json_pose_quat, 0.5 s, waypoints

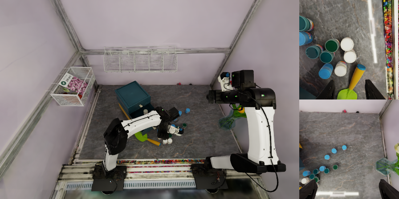R 287 -301 390, 64 0 -77, 0 -100 0, 89. L 188 -42 124, -7 -18 -98, -98 21 3, 47. Camera -126 70 891, 62 -2 -78, -2 -100 1
{"right": {"position": [0.287, -0.301, 0.390], "rotation": [0.002, 0.941, 0.003, 0.338], "gripper": 0.089}, "left": {"position": [0.188, -0.042, 0.124], "rotation": [0.082, 0.628, -0.773, 0.048], "gripper": 0.047}}

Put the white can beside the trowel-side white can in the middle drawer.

{"right": {"position": [0.287, -0.301, 0.391], "rotation": [0.004, 0.942, 0.002, 0.336]}, "left": {"position": [0.182, -0.054, 0.080], "rotation": [0.066, 0.640, -0.764, 0.049], "gripper": 0.048}}
